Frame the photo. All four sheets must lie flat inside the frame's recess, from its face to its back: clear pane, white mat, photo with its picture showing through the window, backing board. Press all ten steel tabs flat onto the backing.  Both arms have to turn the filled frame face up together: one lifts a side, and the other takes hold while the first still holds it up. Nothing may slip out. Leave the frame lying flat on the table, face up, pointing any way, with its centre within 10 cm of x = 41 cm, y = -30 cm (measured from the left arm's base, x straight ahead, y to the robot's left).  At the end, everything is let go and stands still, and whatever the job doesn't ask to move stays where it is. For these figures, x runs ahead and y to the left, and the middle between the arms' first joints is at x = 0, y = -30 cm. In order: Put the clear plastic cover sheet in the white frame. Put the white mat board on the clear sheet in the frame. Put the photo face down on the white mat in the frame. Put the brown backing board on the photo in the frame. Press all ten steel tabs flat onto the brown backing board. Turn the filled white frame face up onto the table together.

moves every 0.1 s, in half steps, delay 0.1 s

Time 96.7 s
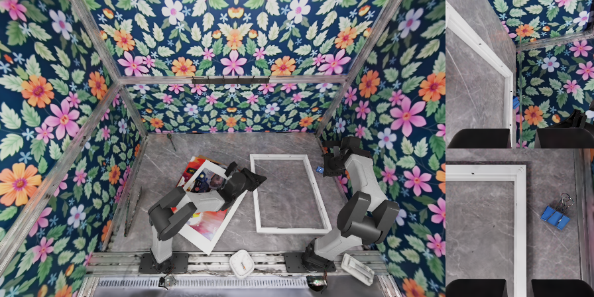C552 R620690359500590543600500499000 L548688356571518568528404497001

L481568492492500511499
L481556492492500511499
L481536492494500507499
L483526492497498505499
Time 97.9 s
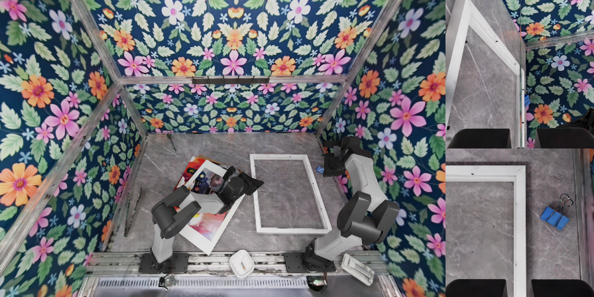C552 R620690359500590543600500499000 L546697355570523568532405499001

L500496502
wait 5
L500496500
hold
L500496498
hold
hold
L506502501
L509508504500498498499
L515508507
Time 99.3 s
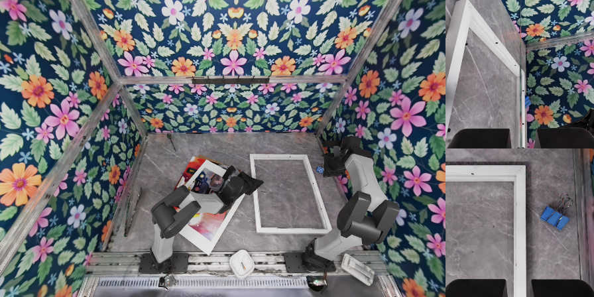C552 R620690359500590543600500499000 L545697356569522568532405499001

L519514508498496500499
L525518509
L530512512
L534504511501498496499
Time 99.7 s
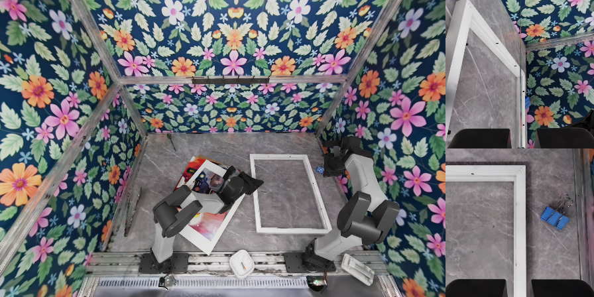C552 R620690359500590543600500499000 L546698356569522569532405499001

L536506505
L529514498501500494499
L522516494502500492499
L515522495499498494499
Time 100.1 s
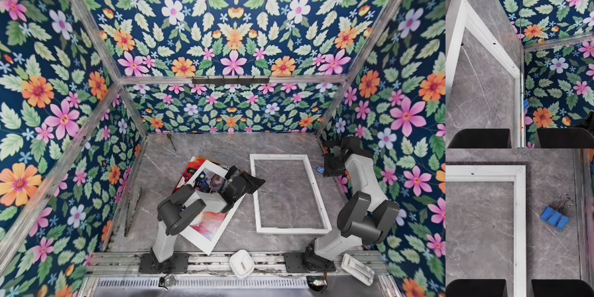C552 R620690359500590543600500499000 L548698358569519569529404497001

L508536493495498495499
L513544488493498513514
L518550483493498531511
L519542486497498544523
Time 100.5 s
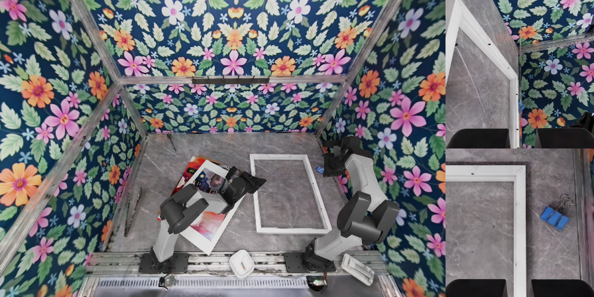C552 R620690359500590543600500499000 L549701357569520569530405498009

L526504495508500542509
L526478503512500541521
L523470505514500542512
L526470503516500540519
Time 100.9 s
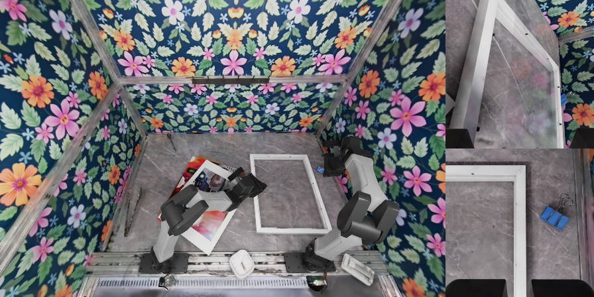C552 R620690359500590543600500499000 L549710356560544567556417503037

L526476503516502542509
L522488501515502544511
L520506502513502546500
L512526502510500549500
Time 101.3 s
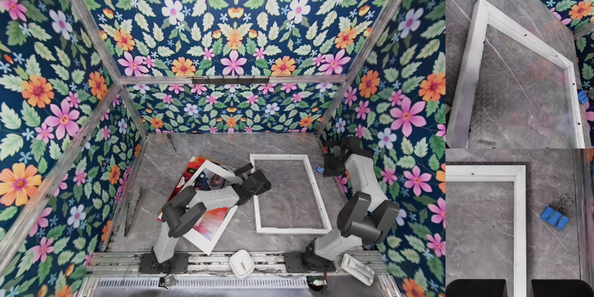C552 R620690359500590543600500499000 L551706356550554568573432499056

L504546501509500555500
L498548500509500557500
L500540502509502555500
L502528502509502547500
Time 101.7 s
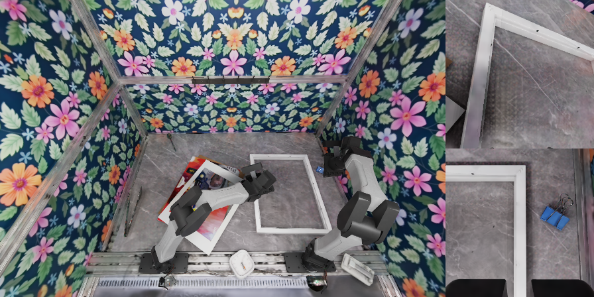C552 R620690359500590543600500499000 L550710356534565568589455499058

L503522505510502539500
L502518502508500528500
L502518498506502522500
L496516497505502515500
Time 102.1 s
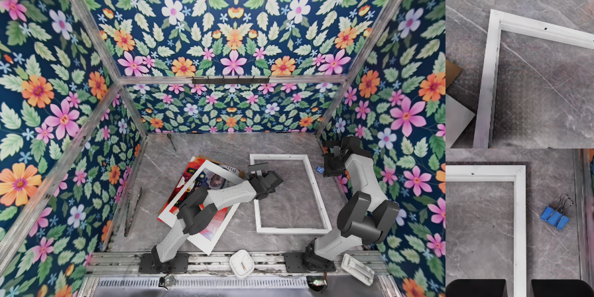C552 R620690359500590543600500499000 L549711356523568570596471497058

L491516496504502511500
L485512493502502511500
L479506492502502511500
L471472492502502509500
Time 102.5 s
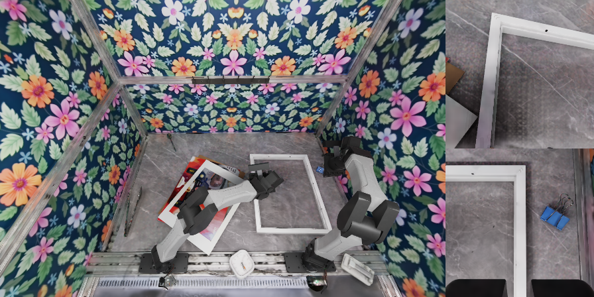C552 R620690359500590543600500499000 L549711357521568570596473497058

L469434493503502507500
L471402492
L478388499
L492412507505500497500
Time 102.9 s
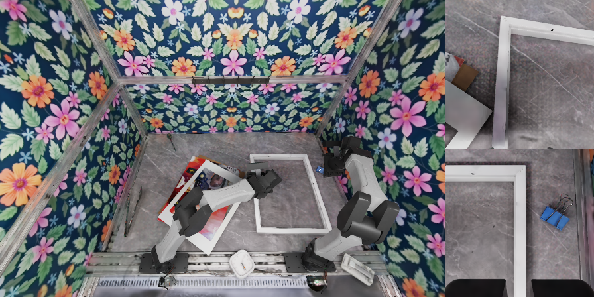C552 R620690359500590543600500499000 L544705354519570569597478496058

L498444510
L499474506
L498490502
L500490502
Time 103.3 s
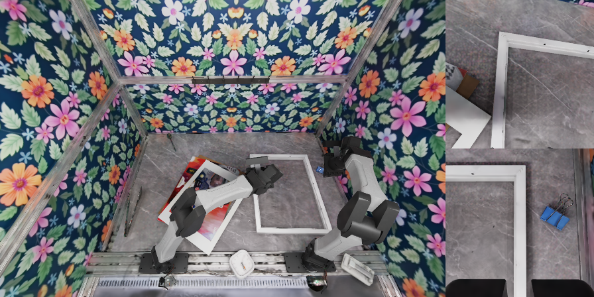C552 R620690359500590543600500499000 L544697355520569570597475496058

L500490502
L502492502
L500496502
hold
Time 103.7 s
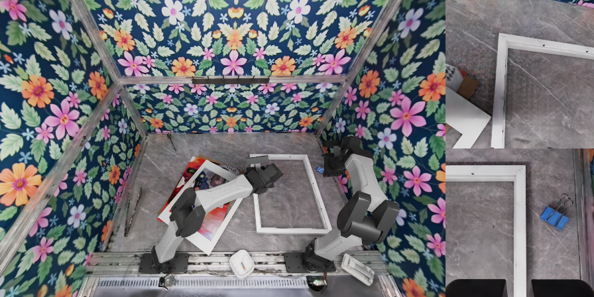C552 R620690359500590543600500499000 L544696355520568570597476496058

hold
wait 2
R481482502504502499514 L481494512502500502488
R464462505509506498509 L464484525502502502488
R422466510506514501514 L425488548499504506487
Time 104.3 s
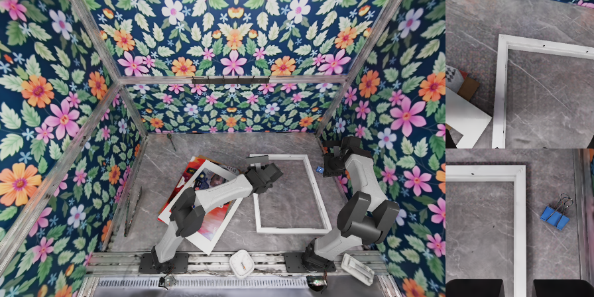C552 R620690359500590543600500499007 L543695356520568570597477495045

R382472518501520504500 L393494562496508509491
R359488518496526507514 L371508561491512514484
R360502514492532507507 L366524554488516518493
R368512507491538504512 L370534536486520518483
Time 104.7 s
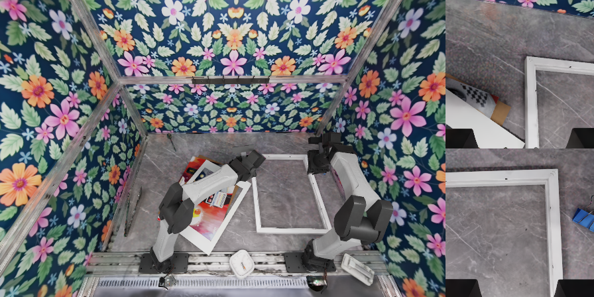C552 R600688362499591541600503496022 L525693369516570570598481497022

R371520504489542502507 L374536527487524516494
R370530496490542500513 L372534518489524514482
R369532491493542496508 L370530514489526512494
R370530485497542495500 L369530503489526512500
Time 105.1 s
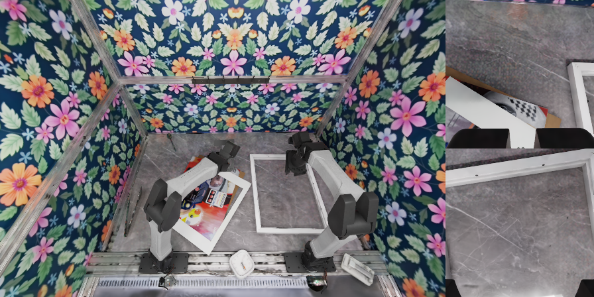C552 R577691361503594535599503483039 L501697377513575565599488493001

R371528481502542492500 L370532497492528511500
R375528474506540491500 L369534489492528509500
R375528470510540492500 L369536481494528509500
R377528464514538493500 L371536473494530507500
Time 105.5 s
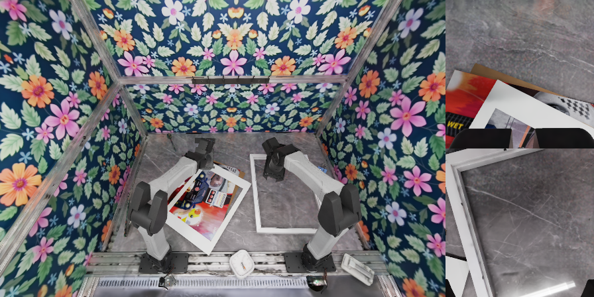C552 R555695356512594532596498471040 L477700380513577562599493488000

R380530459518538492500 L374536466496530507500
R382530451524536493500 L378538456499532506500
R384532447527534495500 L380538449501532506500
R389532442531532496500 L384544437503532507500
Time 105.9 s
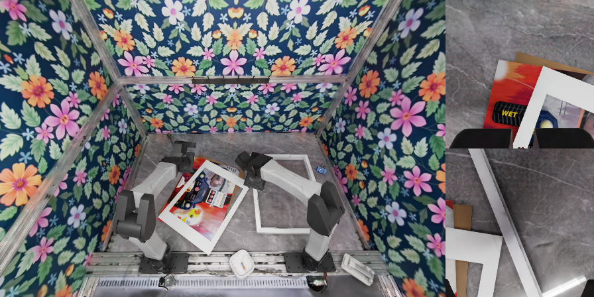C552 R534700346520591536592495461040 L452703377515578560598497480000

R392532439535530499500 L389548434505532507500
R402544433537526499500 L430552443501530504500
R408554430537524498500 L467552454496526501500
R444556454527520495500 L500540471495520497500
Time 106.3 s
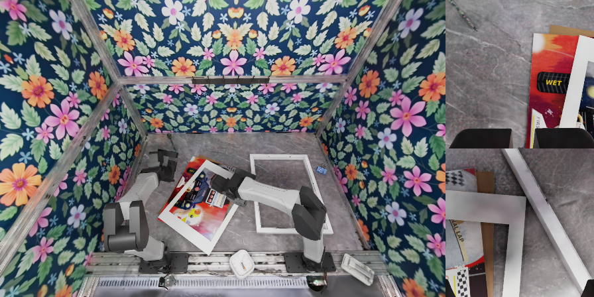C552 R515707333526585547588498453040 L433709369517578561596501472000

R472554480520516494500 L514528480497516495500
R493538503513514497500 L511524484497510495500
R500530510511510498500 L510524484495506497500
R499524506508506502500 L508526481495504497500
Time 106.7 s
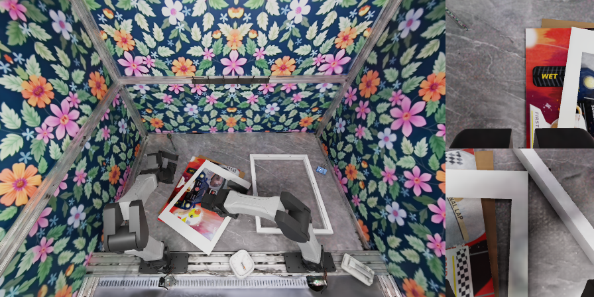C552 R510715327532580551586499448040 L433710368521577560594501466000

R500524502 L508526483495502497500
R504522499 L507522485495502497500
R509522496 L504512493
R511522496501500494500 L503506496
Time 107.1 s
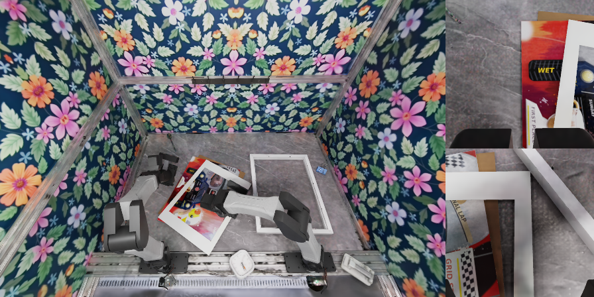C552 R509715328531579552585502447040 L434712366523578558594499465000

R511522496501500494500 L500504498
R511522496501500494500 L500504498
R511522494499500494500
R513520495499500494500
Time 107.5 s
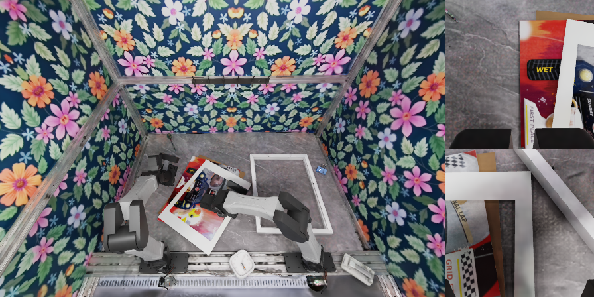C552 R509716328531579553585502447040 L434712366523578558593499464000

R509514496
R502506498
hold
hold
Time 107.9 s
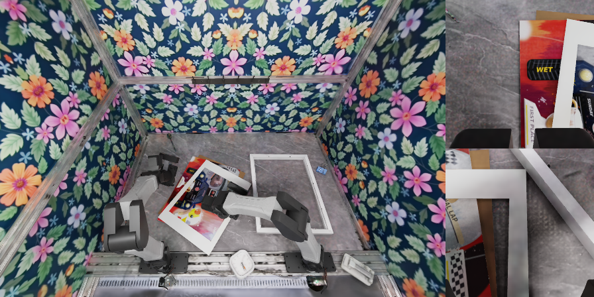C552 R510718328533578552585500447040 L434712366523578558593499464000

hold
R500506500
R500512500
R500516500
R502516498
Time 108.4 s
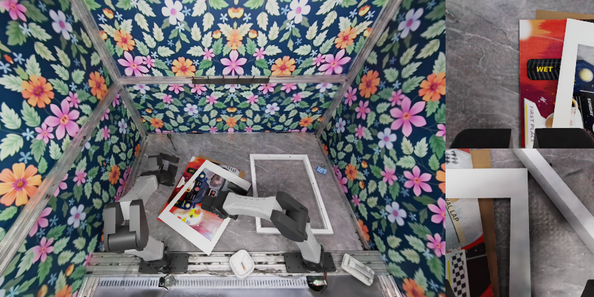C552 R510719328533578553585501447040 L434712366523579557593498464000

R502510498
R502504498
hold
hold
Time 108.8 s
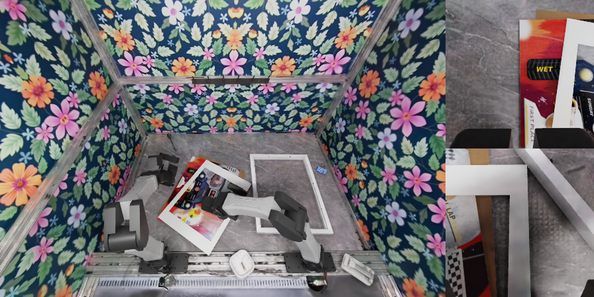C552 R510721328533578552585500447040 L434712366523579557593498464000

R500500498500500500460
R500500498500500500460
R500498500500500500476
R500498500500500500481
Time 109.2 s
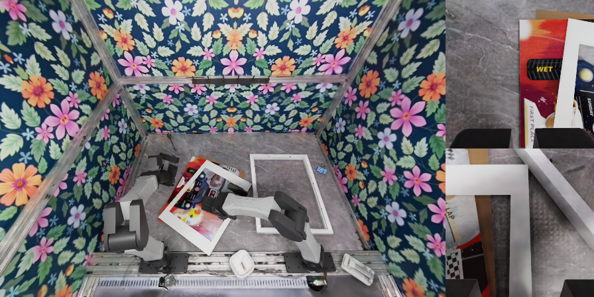C552 R510721328533578552585500447020 L434712366523579557593498464000

R500498500500500500481
R500498500500500500481
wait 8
R500492500
R498484500
R496470501
R496456501
R493434503
R489418504503500507490
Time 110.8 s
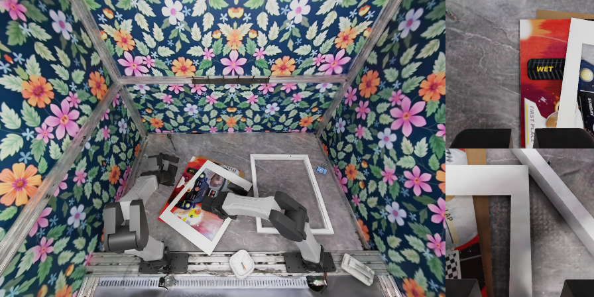C552 R511719328535578552584497446020 L434712366523579557593499464000

R491404514502496509490
R493394525504490511490
R518392541504482511490
R550396553504476509490
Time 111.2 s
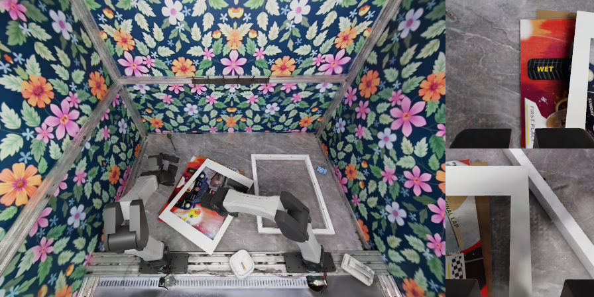C552 R512710328536578551585495448020 L434712366523579557593499464000

R587418561502474502490
R615448557499470494490
R627472549497466487490
R630482543495464485490
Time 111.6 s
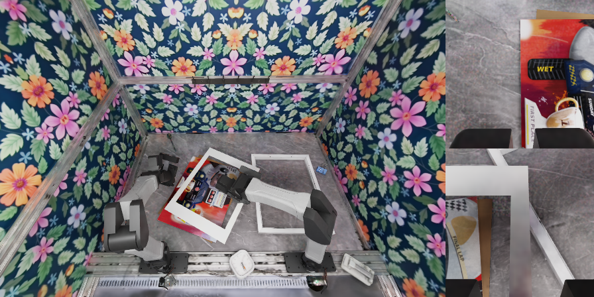C552 R525699339527578556589501455020 L434712366523579557593499464000

R626478541495462485490
R622478540493460486490
R623482530490460488490
R622488521490460490490
